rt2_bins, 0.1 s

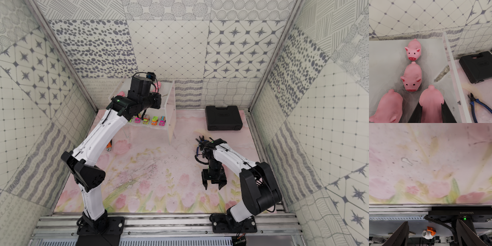R 143 -215 89, -38 0 -92, 0 -100 0, 62. L 476 55 373, 82 -24 -52, -27 -96 2, 22. Camera -119 -69 903, 63 -1 -77, -1 -100 1

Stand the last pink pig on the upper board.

0 128 128 128 128 128 128 82 128 128 128 128 128 128 203
